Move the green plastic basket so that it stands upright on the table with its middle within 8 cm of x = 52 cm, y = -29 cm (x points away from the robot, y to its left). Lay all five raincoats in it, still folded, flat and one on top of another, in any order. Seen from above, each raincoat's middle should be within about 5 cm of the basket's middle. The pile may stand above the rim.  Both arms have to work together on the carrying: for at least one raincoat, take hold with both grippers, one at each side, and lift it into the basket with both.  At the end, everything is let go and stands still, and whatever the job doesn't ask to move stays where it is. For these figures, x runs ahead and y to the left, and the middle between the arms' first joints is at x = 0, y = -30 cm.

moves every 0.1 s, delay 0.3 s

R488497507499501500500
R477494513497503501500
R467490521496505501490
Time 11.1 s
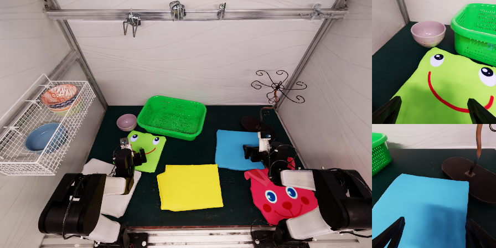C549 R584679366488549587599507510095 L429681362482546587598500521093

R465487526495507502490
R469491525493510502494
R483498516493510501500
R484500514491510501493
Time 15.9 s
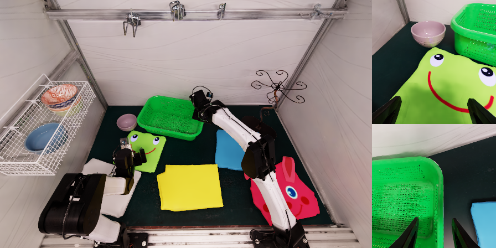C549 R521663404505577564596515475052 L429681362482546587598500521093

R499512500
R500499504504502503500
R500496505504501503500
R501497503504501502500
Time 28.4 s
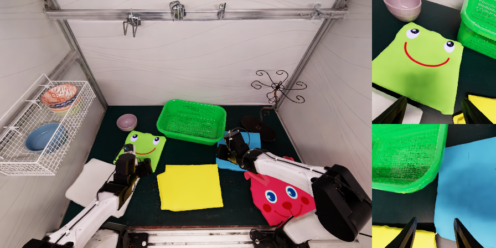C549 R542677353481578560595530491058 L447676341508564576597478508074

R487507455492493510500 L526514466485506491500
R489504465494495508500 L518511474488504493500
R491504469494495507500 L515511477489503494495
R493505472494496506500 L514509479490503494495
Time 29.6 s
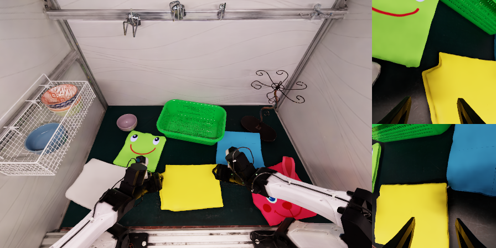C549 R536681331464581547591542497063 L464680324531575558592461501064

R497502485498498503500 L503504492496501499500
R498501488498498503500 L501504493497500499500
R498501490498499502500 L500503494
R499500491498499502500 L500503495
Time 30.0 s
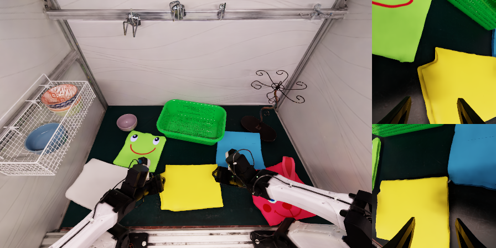C549 R536682328462581545590543498063 L466681322534576556591459500064

R499500491 L500502496
R499500492 L500503496
R499500493 L500502497
R500501495 L500501498
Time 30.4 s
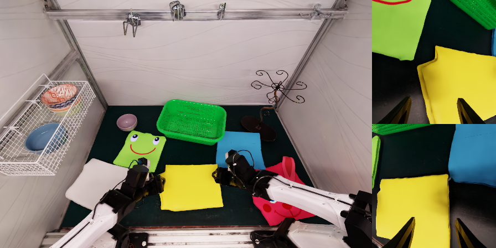C549 R535682327462581544590543498063 L466681322534576555591459500064

R500501497
R500501498
hold
hold
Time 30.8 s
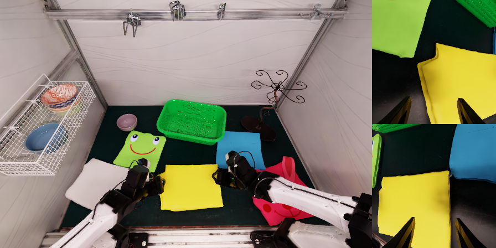C549 R535682326460581543589545498063 L466681321534577554591459501064

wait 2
R499502499 L500502500
R498504497 L500504499500501500500
R497506496501501500500 L500505499
R497504498 L500503500
R497504502502503501500 L501503502502502500500
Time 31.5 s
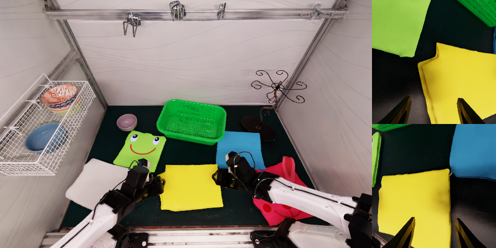C549 R535682325460582542589545498063 L466682320534577553591459501064

R498504505503503501500 L501504504
R499506506503503501500 L501504505503501499500
R499507506503503500500 L501503505503501499500
R499508507503502499500 L502502506503501499500
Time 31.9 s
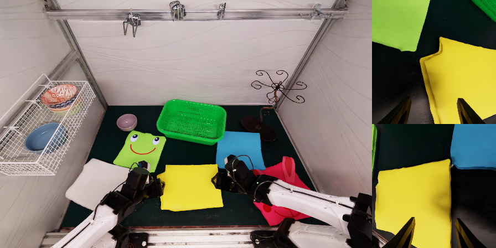C549 R534684322460582540589545498063 L466685319534579551591459501064

R499508507503502499500 L502503507503501499500
R500509507503502499500 L501505507503501500500
R500508506502502500500 L501504506504500500500
R500508507 L501503507504500500500
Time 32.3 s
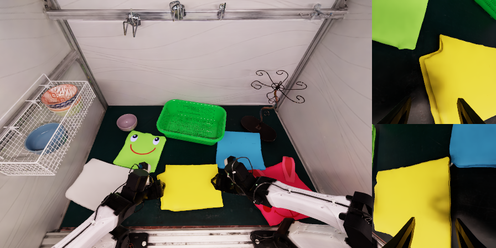C549 R534686322460582541589545498063 L466686318535578551591459500064

R499508507503502500500 L501503507504500499500
R499509507 L501503508504500499500
R500508507 L501503508504500499500
R499508507 L501503508504500500500
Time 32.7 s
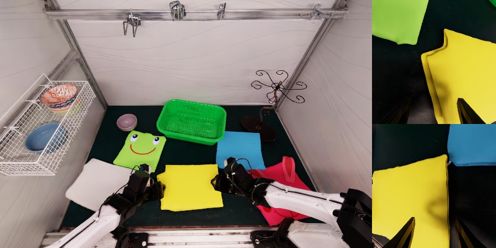C549 R534689322460582541589545497063 L466690318535579550591459500064

R499508507 L501503508504500499500
R500509507 L500504507503500500500
R500509506 L500505505
R502512504 L499507504
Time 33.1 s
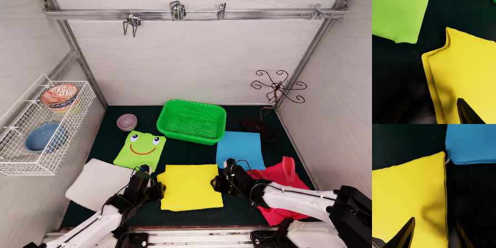C549 R534691322460581542589545497063 L466692318536578551591459500064

R504515502 L498510502
R505518500499501497500 L497513500
R507520498498501496500 L496515497
R500500500500500500500 L500500500500500500500
